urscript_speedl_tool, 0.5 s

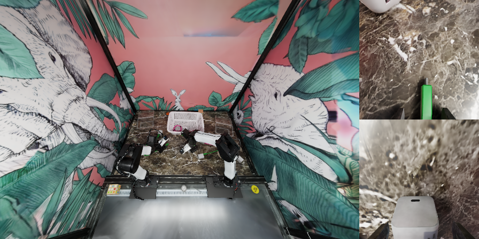R 113 874 373, 0 100 1, -54 -1 84, 66. L -122 886 410, 51 73 46, 67 -1 -74, 38. Camera 900, 1 77 63, 100 -2 0

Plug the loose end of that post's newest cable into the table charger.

speedl(in_tool([0.001, 0.000, 0.002, 0.00, 0.00, 0.00]), a=5) # right
rq_move(76) # right
speedl(in_tool([0.000, 0.000, -0.001, 0.00, 0.00, -0.01]), a=5) # left
rq_move(152) # left
